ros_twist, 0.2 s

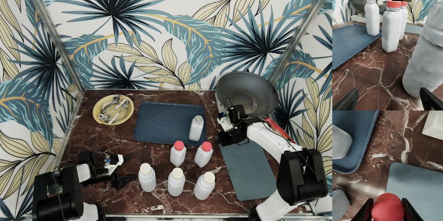R 350 -231 75, 27 12 -96, 32 -95 -3, 41. L 211 199 73, 32 -91 -25, -94 -35 8, 89. Camera -97 51 884, 61 -1 -79, 0 -100 1

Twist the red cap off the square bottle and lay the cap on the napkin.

right_twist: {linear: {x: 0.004, y: -0.013, z: -0.022}, angular: {x: 0.00, y: -0.03, z: -0.05}}
right_gripper: {position: 0.000}
left_twist: {linear: {x: -0.042, y: 0.010, z: -0.004}, angular: {x: -0.01, y: 0.02, z: 0.16}}
left_gripper: {position: 0.090}
